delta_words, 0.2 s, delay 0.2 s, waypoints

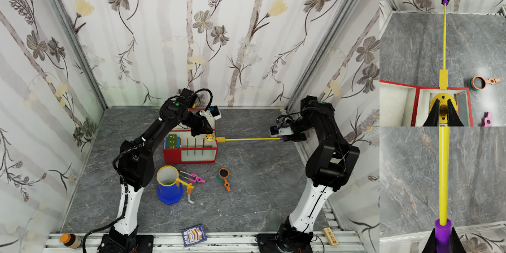R 471 753 548, -11 98 16, -4 -17 98, 15. L 99 684 536, 75 66 4, 6 0 -100, 11. Camera 891, 1 77 63, 100 -1 0

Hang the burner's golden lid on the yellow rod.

R tipaway 0 close 15 L right 3 down 7 away 1 cw 1 close 10
